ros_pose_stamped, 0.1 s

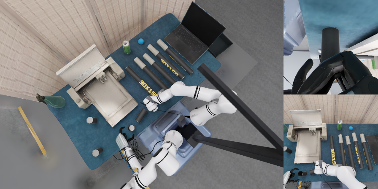R 290 -45 30, 47 38 -79, 6 -91 -40, 61, tips -28 88 125, -37 139 139, -36 83 85, -46 84 66, -63 80 59. L 218 304 91, 19 -83 -53, 97 23 0, 79, tips 9 79 131, 20 147 144, 23 80 81, 36 84 68, 53 80 60. Camera 188 199 1258, 15 -13 -98, -65 -76 0
right_pose: {position: {x: 0.2904, y: -0.0453, z: 0.0299}, orientation: {x: -0.947, y: 0.020, z: -0.246, w: 0.207}}
right_gripper: {position: 0.0609}
right_thumb: {thumb_x: -0.0276, thumb_y: 0.0879, thumb_z: 0.1249}
right_index: {index_x: -0.0372, index_y: 0.1393, index_z: 0.1391}
right_middle: {middle_x: -0.0363, middle_y: 0.0834, middle_z: 0.0846}
right_ring: {ring_x: -0.0463, ring_y: 0.0843, ring_z: 0.0660}
right_little: {little_x: -0.0630, little_y: 0.0801, little_z: 0.0587}
left_pose: {position: {x: 0.2178, y: 0.3038, z: 0.0915}, orientation: {x: 0.544, y: 0.685, z: -0.301, w: 0.380}}
left_gripper: {position: 0.0790}
left_thumb: {thumb_x: 0.0085, thumb_y: 0.0795, thumb_z: 0.1310}
left_index: {index_x: 0.0201, index_y: 0.1472, index_z: 0.1438}
left_middle: {middle_x: 0.0227, middle_y: 0.0800, middle_z: 0.0810}
left_ring: {ring_x: 0.0357, ring_y: 0.0837, ring_z: 0.0676}
left_little: {little_x: 0.0529, little_y: 0.0802, little_z: 0.0604}

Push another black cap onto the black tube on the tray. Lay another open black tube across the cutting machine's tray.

right_pose: {position: {x: 0.2886, y: -0.0444, z: 0.0309}, orientation: {x: -0.950, y: 0.023, z: -0.229, w: 0.209}}
right_gripper: {position: 0.0698}
left_pose: {position: {x: 0.2180, y: 0.3040, z: 0.0915}, orientation: {x: 0.544, y: 0.685, z: -0.301, w: 0.379}}
left_gripper: {position: 0.0849}
left_thumb: {thumb_x: 0.0085, thumb_y: 0.0798, thumb_z: 0.1308}
left_index: {index_x: 0.0202, index_y: 0.1468, index_z: 0.1439}
